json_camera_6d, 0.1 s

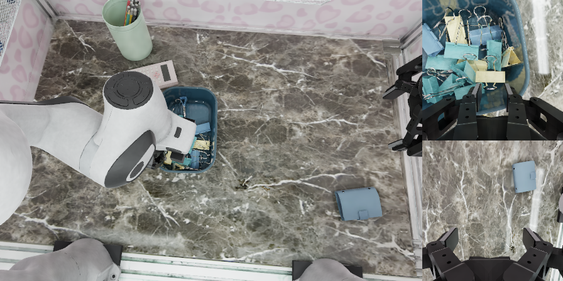R 316 -35 470, -1 27 96, -6 96 -27, 85. L -122 26 699, -1 30 95, -27 92 -30, 30. Camera 754, 0 -28 -96
{"right": {"position": [0.316, -0.035, 0.470], "rotation": [0.998, 0.063, -0.006, -0.062, 0.962, -0.267], "gripper": 0.085}, "left": {"position": [-0.122, 0.026, 0.699], "rotation": [0.962, 0.265, -0.072, -0.274, 0.915, -0.295], "gripper": 0.030}}

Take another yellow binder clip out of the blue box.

{"right": {"position": [0.316, -0.035, 0.470], "rotation": [0.998, 0.063, -0.006, -0.062, 0.962, -0.267], "gripper": 0.085}, "left": {"position": [-0.119, 0.025, 0.708], "rotation": [0.959, 0.274, -0.076, -0.284, 0.910, -0.303], "gripper": 0.030}}
